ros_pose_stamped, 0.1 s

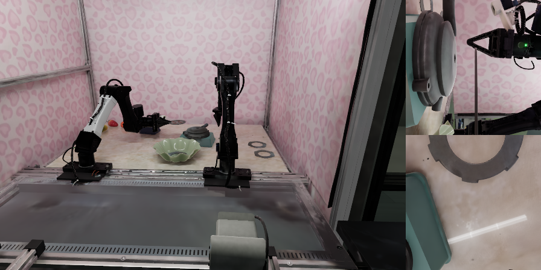R 389 -278 113, 6 0 -100, -31 -95 -1, 41. L 405 25 113, -1 -100 2, 2 2 100, 2. Camera -998 -292 536, 94 8 -33, 9 -100 0
right_pose: {position: {x: 0.3893, y: -0.2781, z: 0.1130}, orientation: {x: -0.987, y: 0.157, z: -0.029, w: 0.003}}
right_gripper: {position: 0.0407}
left_pose: {position: {x: 0.4049, y: 0.0249, z: 0.1134}, orientation: {x: 0.701, y: 0.004, z: -0.008, w: 0.713}}
left_gripper: {position: 0.0019}

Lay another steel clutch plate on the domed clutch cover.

right_pose: {position: {x: 0.4122, y: -0.3007, z: 0.1120}, orientation: {x: -0.986, y: 0.169, z: -0.013, w: 0.007}}
right_gripper: {position: 0.0421}
left_pose: {position: {x: 0.4049, y: 0.0249, z: 0.1136}, orientation: {x: 0.701, y: 0.004, z: -0.008, w: 0.713}}
left_gripper: {position: 0.0000}
